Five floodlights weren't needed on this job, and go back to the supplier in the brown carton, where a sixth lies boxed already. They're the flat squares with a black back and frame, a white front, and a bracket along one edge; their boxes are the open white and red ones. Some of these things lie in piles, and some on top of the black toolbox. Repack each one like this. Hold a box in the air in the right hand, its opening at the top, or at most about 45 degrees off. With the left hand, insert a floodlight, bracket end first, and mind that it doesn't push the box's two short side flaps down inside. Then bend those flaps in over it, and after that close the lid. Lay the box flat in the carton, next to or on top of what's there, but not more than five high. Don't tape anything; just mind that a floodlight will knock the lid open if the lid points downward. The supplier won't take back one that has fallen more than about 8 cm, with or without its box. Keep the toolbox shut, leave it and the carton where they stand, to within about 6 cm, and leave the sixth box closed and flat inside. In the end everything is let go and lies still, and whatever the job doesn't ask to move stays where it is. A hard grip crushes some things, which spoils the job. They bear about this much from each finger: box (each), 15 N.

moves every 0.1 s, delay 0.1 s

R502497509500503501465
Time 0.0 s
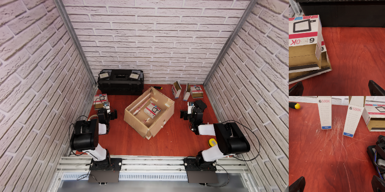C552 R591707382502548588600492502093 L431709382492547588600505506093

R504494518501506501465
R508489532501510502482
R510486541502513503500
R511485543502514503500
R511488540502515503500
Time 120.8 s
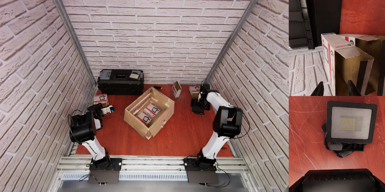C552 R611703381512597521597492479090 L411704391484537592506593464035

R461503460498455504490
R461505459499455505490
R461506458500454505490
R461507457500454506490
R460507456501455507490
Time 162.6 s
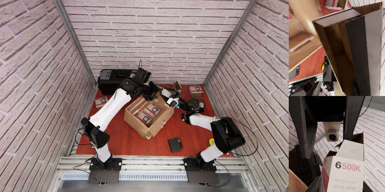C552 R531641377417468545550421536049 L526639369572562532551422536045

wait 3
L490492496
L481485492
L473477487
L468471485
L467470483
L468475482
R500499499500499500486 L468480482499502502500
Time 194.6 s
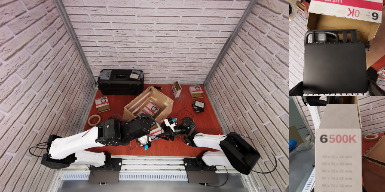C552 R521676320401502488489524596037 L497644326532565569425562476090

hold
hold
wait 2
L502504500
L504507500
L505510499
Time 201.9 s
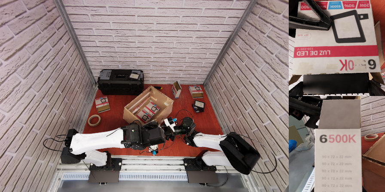C552 R521676320401502488489524596037 L509660324522572566414546479090

hold
L500500500500500500514
hold
hold
hold
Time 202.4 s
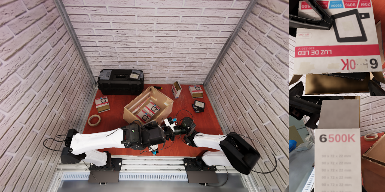C552 R521676320401503488489525596037 L509659324522571567414547479092

L499502499
L499502499
L499502499
L499502499
L499502499
L499501499
L495495499
L492489498
L488484498
L486478498
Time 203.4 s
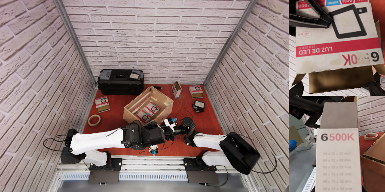C552 R521676320401503488489525596037 L508659324521572567413545479092

L485482497498501498500
L486489497
L488495496
L489499497498501499500
L489503498
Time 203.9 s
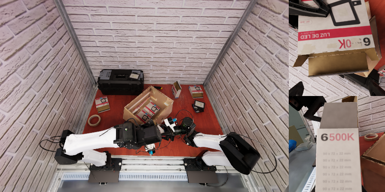C552 R521676320401502488489525596037 L504655323524572566415547479092

L490503498497501500500
L493501499
L496500499
L497500499
L497500500
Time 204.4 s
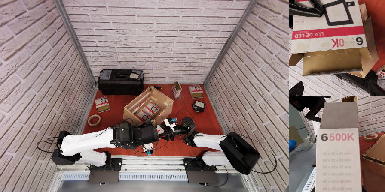C552 R521676320401502488489525596037 L502656322524573564415548478092

L497500500
L496500500
L497499500
L497499500
hold
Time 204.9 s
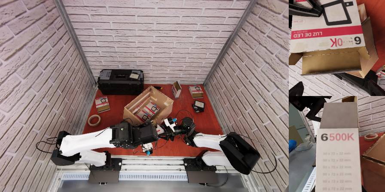C552 R521676320401502488489525596037 L501656322524573563414547478092

hold
hold
hold
L497506499501499497460
L493512498501498495460
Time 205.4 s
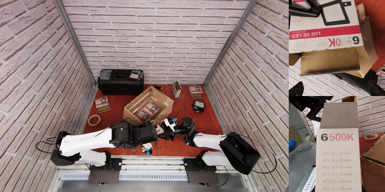C552 R521676320401502488489524596037 L501656322524574563414546478075

L490517497501498493475
L493514497501497491500
L496513498502496489500
L498513498502496489500
L503510499502497490500
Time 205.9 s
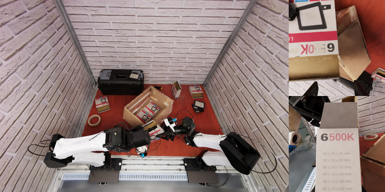C552 R521676320401502488489524596037 L494665321526573564417550477051

L508505500502497492500
L514504502502497493500
L517507503502498495500
L518511504502498496500
L518512504502498496500
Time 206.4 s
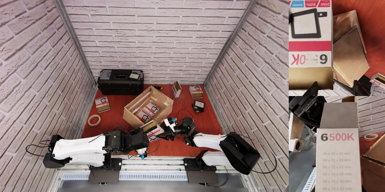C552 R521676320401502488489524596037 L496669320528572564419553476051

L515506504502498496500
L512501503502498496500
L512493504502498496500
L512488504502498497500
L514483505502498497500
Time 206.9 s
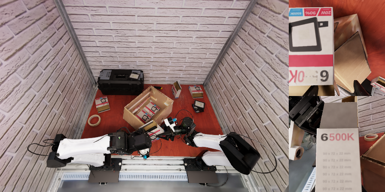C552 R521676320401502488489524596037 L498672321528572564418553476051

L515477505502499496500
L514480506502499497500
L513486506
L513491506
L513492506
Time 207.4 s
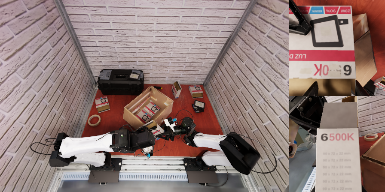C552 R521676320401502488489524596037 L503667322529571564420555476051

L511491505
L509491504501499497500
L508492502501499497500
L509495502501499497500
L510497502501499497500
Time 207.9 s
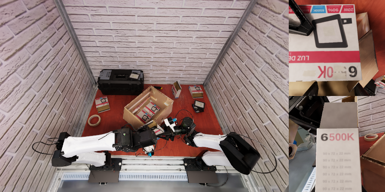C552 R521676320401502488489524596037 L504666323528571565419553476051

L510499503501499497500
L511501503501499497500
L511500502501499496500
L510500502501500497500
L509500502501499497500
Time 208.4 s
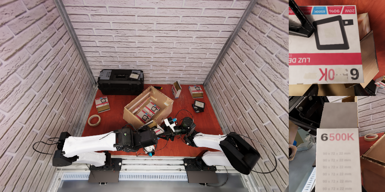C552 R521676320401502488489524596037 L504666323528571565419554476051

L508501502
L507501502
L507501502
L505501501
L503500501
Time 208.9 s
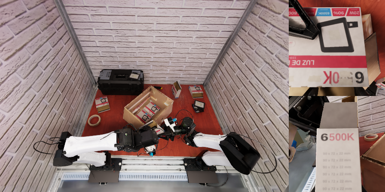C552 R521676320401502488489524596037 L506667323529570565420555476051

hold
hold
hold
hold
L492487499
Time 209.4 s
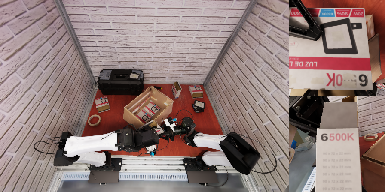C552 R521676320401502488489524596037 L506666323529570565421556476051

L486474498
L497465501
L509460505
L521465508
L526473509500501503500
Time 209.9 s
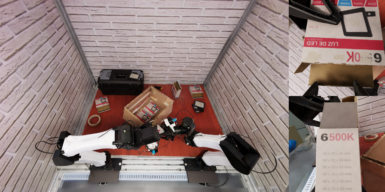C552 R521676320401502488489524596037 L510655325531569566423558475051

L517485506500501504500
L508494502500502503500
L502503500500502503500
L503508501500502503500
L506513501500502503500
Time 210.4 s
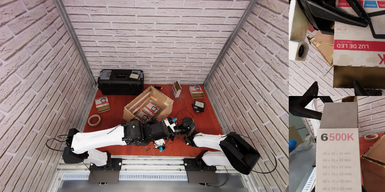C552 R521676320401502488489524596037 L516653326530569566422557475051

L509516502
L508510502
L506503502
L498500500
L491501498
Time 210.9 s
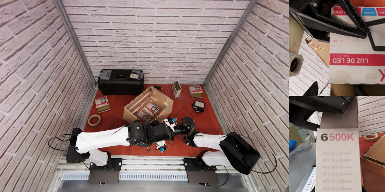C552 R521676320401502488489524596037 L518657326529570566421556475051

L485502496
L482498495
L483499495
L486502496
L489504498
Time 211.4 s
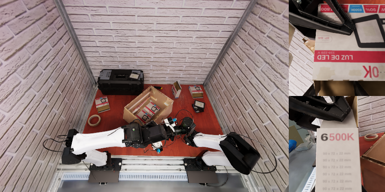C552 R521676320401502488489524596037 L512660325529570566421556475051

L490505498
L493502498
L496498498
L498495499
L500496500
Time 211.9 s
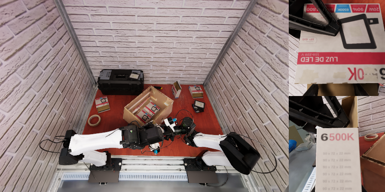C552 R521676320401502488489524596037 L510662325527570566420554475051

L502498500
L503500500
L504502500
L503501500
L502500500
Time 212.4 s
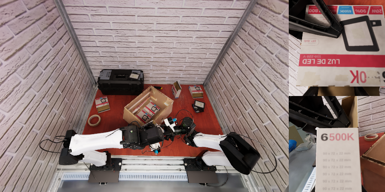C552 R521676320401502488489524596037 L511663325529570566421556475051

hold
hold
hold
hold
hold
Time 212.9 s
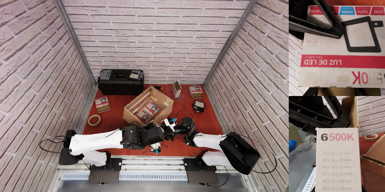C552 R521676320401502488489524596037 L512662325529569566421556476051

hold
hold
hold
hold
hold
